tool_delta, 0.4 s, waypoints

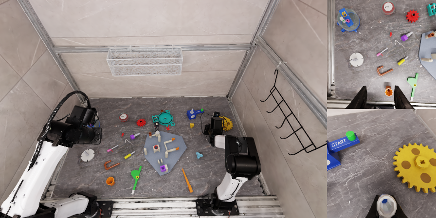R 307 849 547, 19 63 75, 97 -1 -25, 17. L -313 617 348, -5 90 44, 100 5 1, 38. Camera 896, -1 77 64, 100 1 0

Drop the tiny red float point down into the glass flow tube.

R489452439529495475487 L532524593493485511491
